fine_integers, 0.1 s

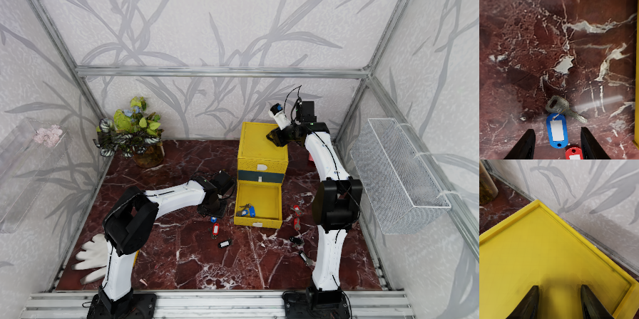R 561 -196 233, 58 50 -64, 65 -76 0, 45. L 322 36 28, 18 -3 -98, -25 -97 -1, 48. Camera -108 -49 898, 63 -1 -78, 0 -100 1
56102,-19586,23271,-24381,-8997,-11463,4457,32170,3588,2840,30933,-3983,2923,4801

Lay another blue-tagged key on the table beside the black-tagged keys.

55922,-19881,22109,-24782,-8817,-10961,4588,32358,2764,10605,30672,-3341,4593,4800
